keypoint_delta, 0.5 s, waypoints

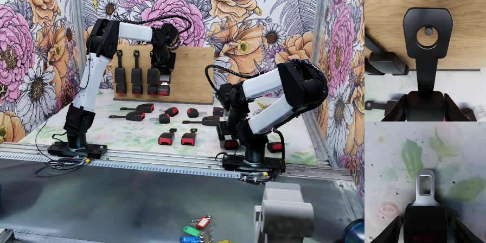R 177 579 1196, -5 93 36, 99 0 13, 67. L -73 407 1615, 10 72 69, 99 1 -15, 47. Camera 595, 0 38 93, 100 0 0

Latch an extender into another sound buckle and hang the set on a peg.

R499498501498500504507498503 L501500502456499506545500493
